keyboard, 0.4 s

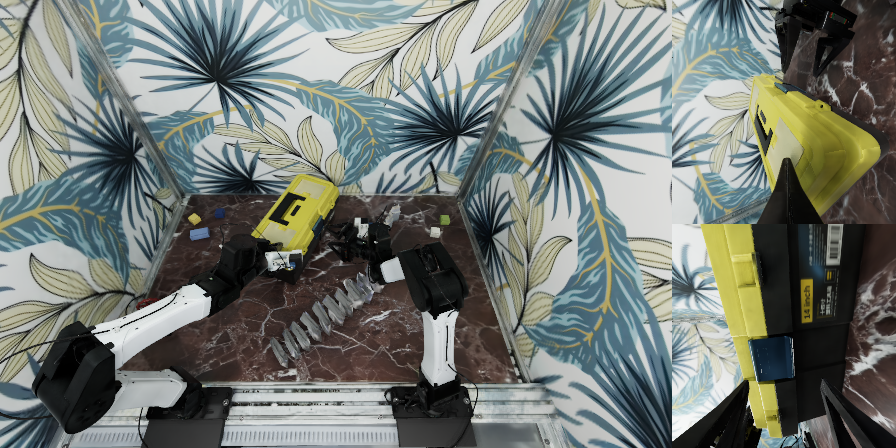R -16 772 566, -84 16 51, 12 99 -12, 75. L -158 691 475, 37 44 82, 10 85 -51, 0. Camera 894, 0 78 62, 100 0 0

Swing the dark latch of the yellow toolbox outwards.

R> a8 f3 w6
